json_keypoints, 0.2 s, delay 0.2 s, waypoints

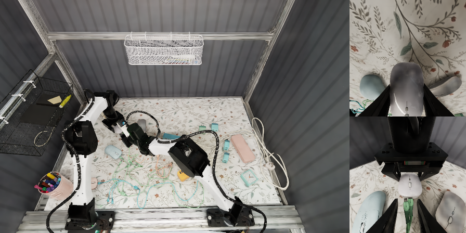R 408 211 85, 59 70 -41, 77 -64 1, 39. L 464 268 61, -3 -4 -100, 76 -65 1, 57. Camera -124 -63 885, 63 -1 -78, -2 -100 0
{"right": {"points": [337.7, 127.5, 134.5, 385.4, 230.3, 85.2, 430.6, 192.6, 85.5]}, "left": {"points": [466.7, 272.1, 181.2, 493.0, 242.7, 61.5, 434.2, 292.5, 61.1]}}

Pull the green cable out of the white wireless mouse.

{"right": {"points": [336.8, 127.4, 136.9, 387.4, 228.7, 89.0, 428.6, 194.1, 89.7]}, "left": {"points": [468.4, 272.2, 183.2, 479.3, 255.9, 63.5, 451.9, 279.1, 63.2]}}
